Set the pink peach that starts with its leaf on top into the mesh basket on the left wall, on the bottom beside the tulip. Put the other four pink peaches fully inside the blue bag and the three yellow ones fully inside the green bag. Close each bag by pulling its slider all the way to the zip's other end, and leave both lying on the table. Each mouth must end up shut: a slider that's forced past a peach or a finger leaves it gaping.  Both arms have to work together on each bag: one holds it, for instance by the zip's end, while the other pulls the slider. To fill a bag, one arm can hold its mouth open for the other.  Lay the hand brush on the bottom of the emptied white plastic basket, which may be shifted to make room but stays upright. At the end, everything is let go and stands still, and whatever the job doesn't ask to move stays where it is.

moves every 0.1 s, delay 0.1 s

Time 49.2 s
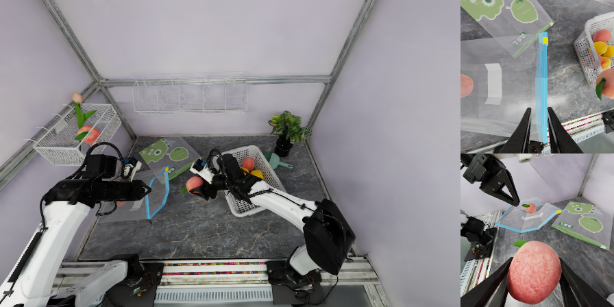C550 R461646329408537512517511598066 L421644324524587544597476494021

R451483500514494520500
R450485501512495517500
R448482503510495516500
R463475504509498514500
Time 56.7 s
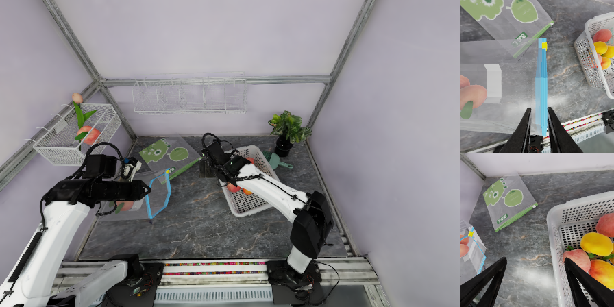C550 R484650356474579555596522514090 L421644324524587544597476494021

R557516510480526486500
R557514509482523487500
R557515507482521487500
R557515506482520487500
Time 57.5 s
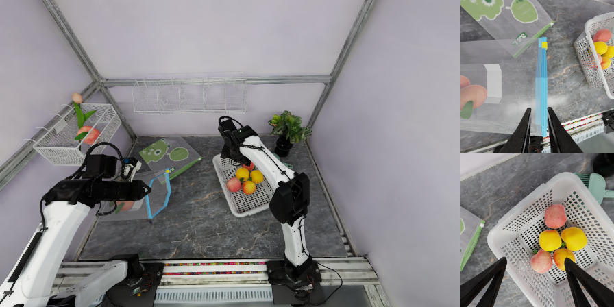C550 R511655373507593536594506466090 L421644324524587544597476494021

R538519519491514493500
R531526520493511494500
R526541511491507493500
R520548507490504493500
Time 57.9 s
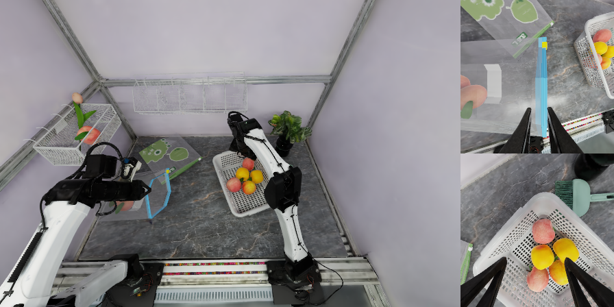C550 R520662383514594531589502454090 L421644324524587544597476494021

R514536500491502494500
R510523496493500495500
R508510493495500496500
R507504492496500496500
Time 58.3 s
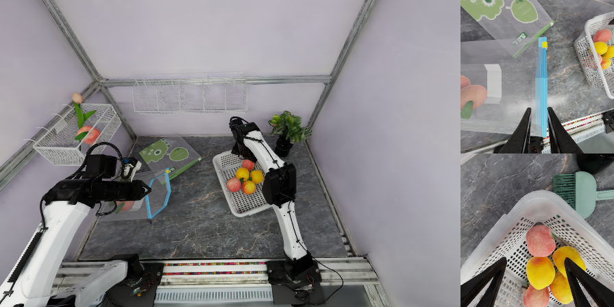C550 R522670386516595527588499452090 L421644324524587544597476494021

R507504491496500496500
R508504491496500496500
R507504491496500496500
R506502492497500497500
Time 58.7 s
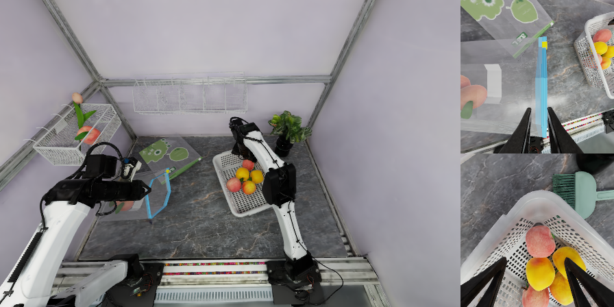C550 R522671385517595526588497452090 L421644324524587544597476494021

R504500495
R503499496
R501496498
R501496499
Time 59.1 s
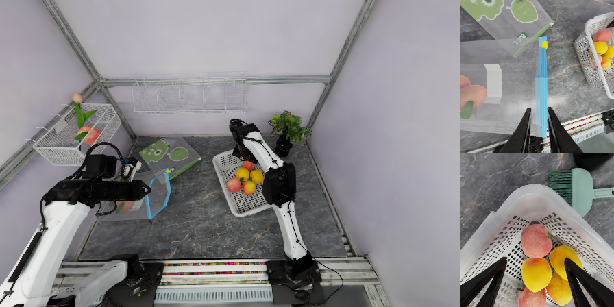C550 R524672384519595524588494452090 L421644324524587544597476494021

R500496500
R500496500
R500495501
R500495501
R500495501
R500496501
R500496501
R499508506502500502500
R498520512504500502500
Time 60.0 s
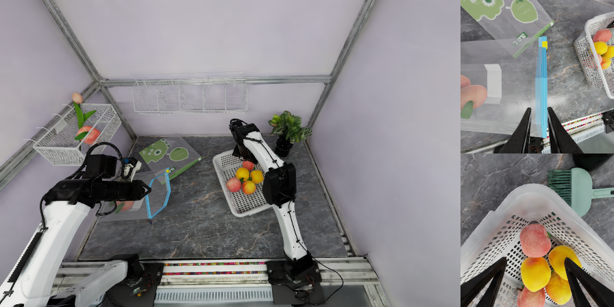C550 R524672383520595523588494452090 L421644324524587544597476494021

R500532513503500502500
R500537515503499502500
R501537513502499502500
R502536511501499501500
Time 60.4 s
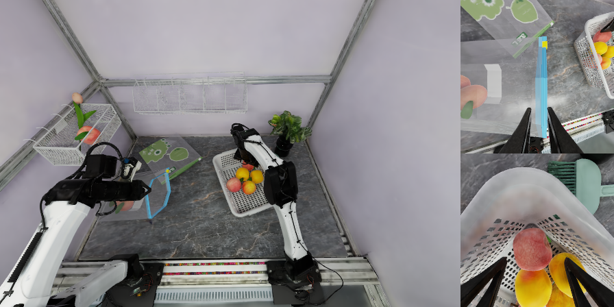C550 R526682384520595523588493452090 L421644324524587544597476494021

R499527509
R497519507
R495515505500499502495
R496516503499500501495
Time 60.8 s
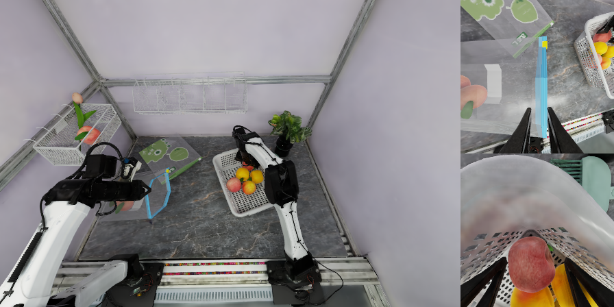C550 R527685386520595525588494452089 L421644324524587544597476494021

R497516501498500501491
R497516501498500501491
R497515500497500501491
R497515499497500501491
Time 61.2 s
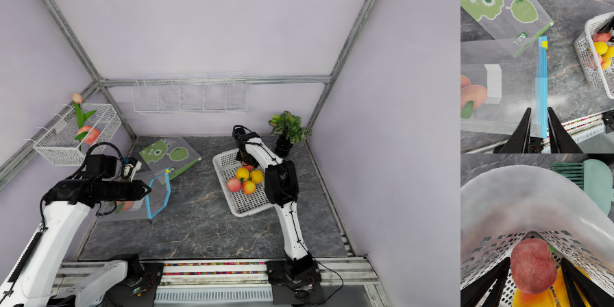C550 R527685387519595526588495452076 L421644324524587544597476494021

R498513498497500500491
R499506500499500501491
R499501499499500501491
R499501499499500500491
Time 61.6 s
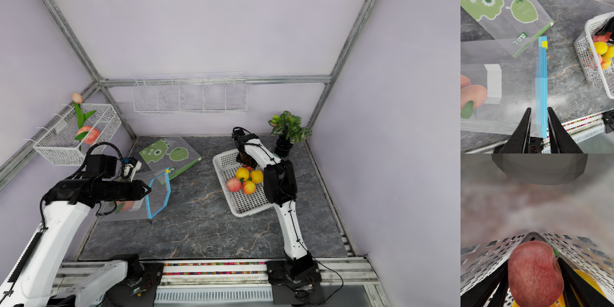C550 R526688387519595524588495453067 L421644324524587544597476494021

R499501498499500500491
R499501499499500500491
R499501500500500500495
R499501500500500500495
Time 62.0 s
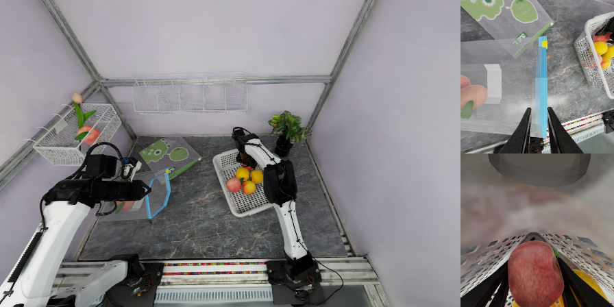C550 R526688387519595524588495453065 L421644324524587544597476494021

R499501500500500500495
R499501500500500500506
R500501500
hold
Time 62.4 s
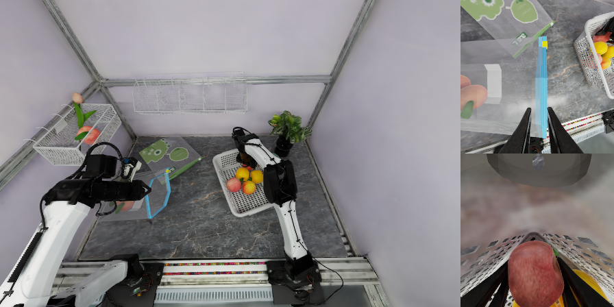C550 R526688387519595525588495453065 L421644324524587544597476494021

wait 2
R502477482496500499500
R504453465492500497500
R501429464495500499500
R496408469502500501500
R484399483513497506500
